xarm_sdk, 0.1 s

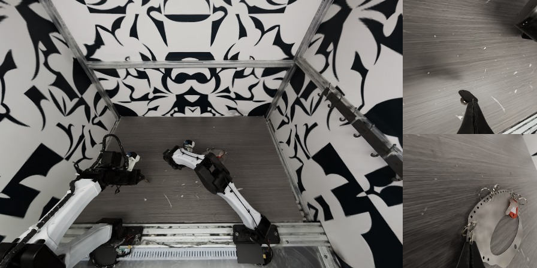R 386 -49 18, 51 -62 -60, -29 -78 56, 3. L 230 233 101, 32 -40 -86, -11 -92 38, 2. Camera -54 -53 802, 63 -1 -78, -1 -100 1
right.set_servo_cartesian([386.1, -48.9, 17.6, 137.1, -35.2, 7.9])
right.set_gripper_position(24)
left.set_servo_cartesian([229.7, 232.8, 101.2, 156.0, -19.8, 1.7])
left.set_gripper_position(17)

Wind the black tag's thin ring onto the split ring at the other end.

right.set_servo_cartesian([386.0, -48.0, 21.4, 137.2, -35.6, 7.8])
right.set_gripper_position(0)
left.set_servo_cartesian([229.4, 232.8, 101.1, 156.0, -19.8, 1.7])
left.set_gripper_position(0)
